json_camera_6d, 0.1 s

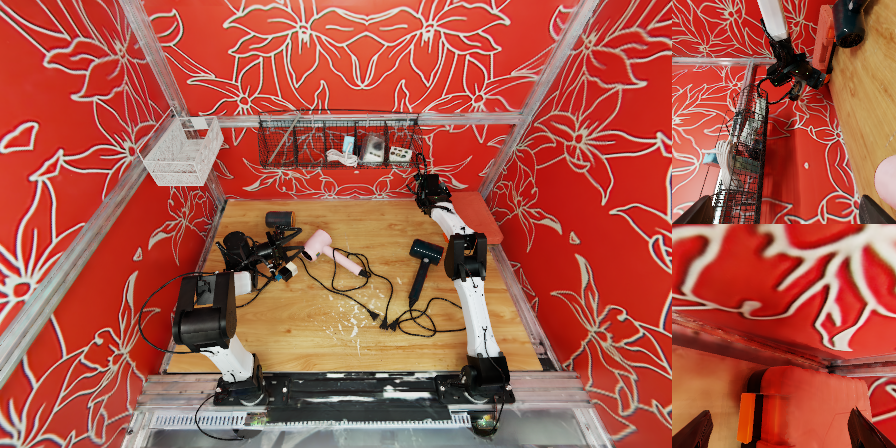R 418 -120 1143, 47 -22 86, 71 -49 -51, 80. L -114 49 836, 91 -32 27, 1 66 75, 85. Camera 877, -1 -65 -76
{"right": {"position": [0.418, -0.120, 1.143], "rotation": [-0.532, -0.844, 0.070, 0.707, -0.488, -0.512], "gripper": 0.080}, "left": {"position": [-0.114, 0.049, 0.836], "rotation": [0.421, 0.682, -0.599, 0.005, 0.658, 0.753], "gripper": 0.085}}

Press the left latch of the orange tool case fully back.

{"right": {"position": [0.426, -0.110, 1.155], "rotation": [-0.532, -0.843, 0.077, 0.707, -0.493, -0.508], "gripper": 0.080}, "left": {"position": [-0.114, 0.049, 0.836], "rotation": [0.420, 0.681, -0.599, 0.005, 0.658, 0.753], "gripper": 0.085}}
